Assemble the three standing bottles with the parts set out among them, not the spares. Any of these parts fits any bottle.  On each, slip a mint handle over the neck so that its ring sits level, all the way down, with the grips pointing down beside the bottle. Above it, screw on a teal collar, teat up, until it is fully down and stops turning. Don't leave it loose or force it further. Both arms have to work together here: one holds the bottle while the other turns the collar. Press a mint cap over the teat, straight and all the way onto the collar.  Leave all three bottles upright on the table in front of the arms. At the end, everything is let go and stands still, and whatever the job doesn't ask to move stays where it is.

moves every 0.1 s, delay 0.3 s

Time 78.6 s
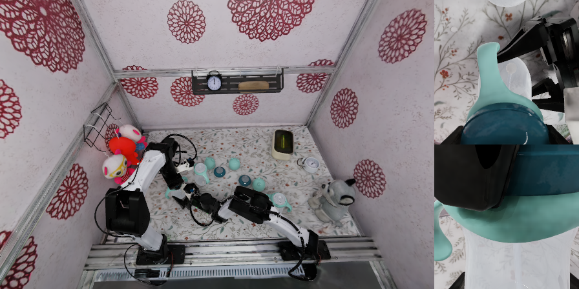C550 R444713355414500551551496586076 L445693355503600500550498413069

L497499499499516503508
L498495499499511502500
L498491499499506502500
R501501502499503500490 L497476499498503502500
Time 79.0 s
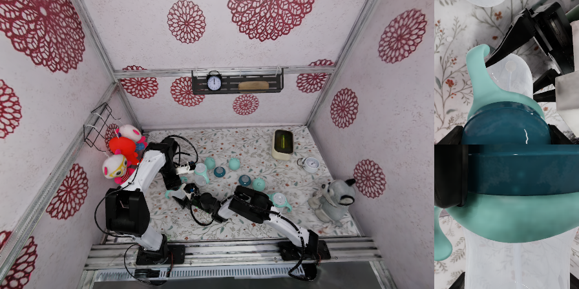C550 R443713355413500549549496587076 L445693356501600500536500407080

R501500502500503500490 L497461500
R501500502500503500490 L497456499
R501500502 L497461495
L496478489495500501500
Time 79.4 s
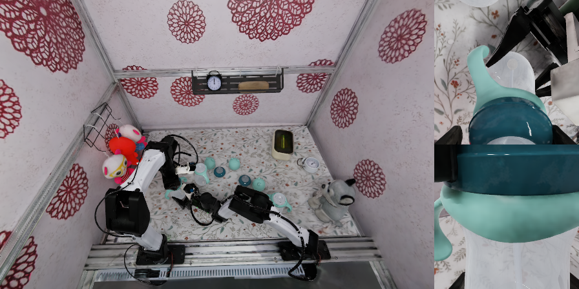C550 R443713354413501549549497587076 L445686358501600502531502405077

L496490489494500501500
L496497490494499501500
L497497494496499501500
L497496496497499501500
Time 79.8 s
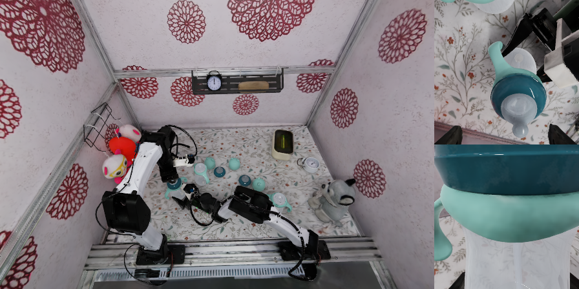C550 R443713354413501550550497587076 L444679357500600502530502404077

L498496497
L498497498
L498498498
hold
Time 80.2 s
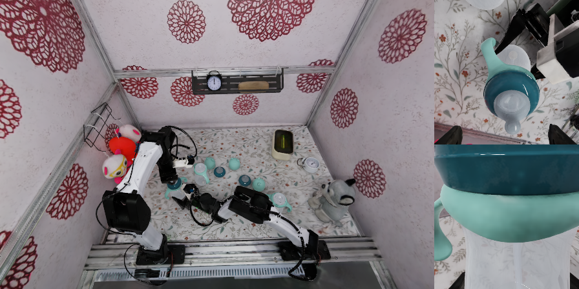C550 R443713354413501550550497587076 L444679356500600500530500404077

hold
hold
hold
hold
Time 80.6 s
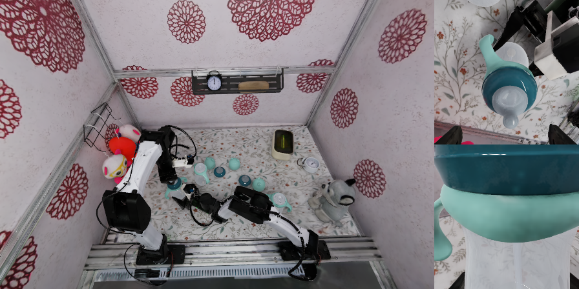C550 R443713354413501550550497587076 L444679355499600498530499405077

L502505504502500499500
L503510507504500499500
L504522506504500499500
L504532503503500499500
L504532500
L504527500504500499500
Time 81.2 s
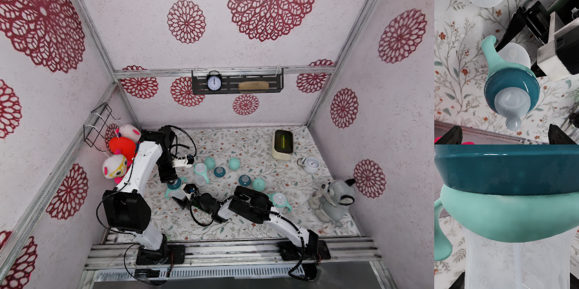C550 R443713354413501550550497587076 L444681356499600499530499405077

L503516500504500499500
L503509500504500499500
L503504500503500499500
L503501498
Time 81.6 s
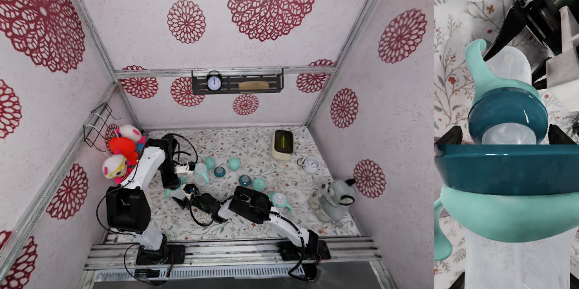C550 R443713354413501550550497587076 L444692355499600496530496405077

L503500497502500499495
L503500497502500499495
L503500497503500500495
L503499498503500500495
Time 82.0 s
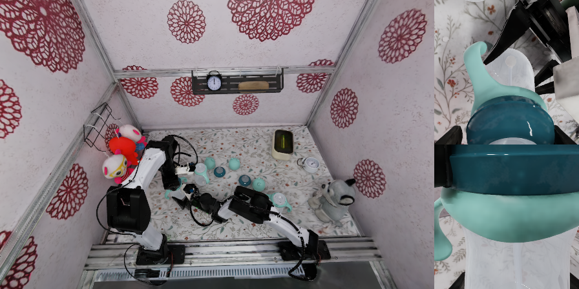C550 R443713354414501550550497586076 L444693355499600497530497405075

L503499499503500500495
L502498500503499500495
L501499501502500500495
L501499501502500500495
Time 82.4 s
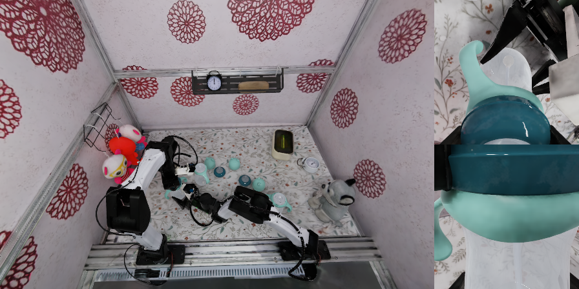C550 R443713354414501550550497586076 L444693354499600497531497405069

L501499501501507500495
L501499501501514500508
L501499501501531499500
L501499501500547500500
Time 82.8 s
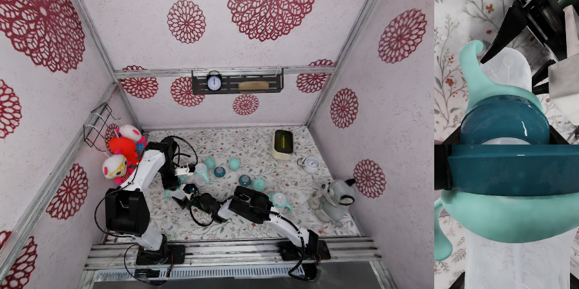C550 R443713354414501550550496586076 L443693354499600498531498405068

R498500496498497501490 L500499499500551500500
R497501494499496501490 L500499497499548500500
R497500494499496501490 L501499495498537500500
R497500494499496500490 L501499494497525500500
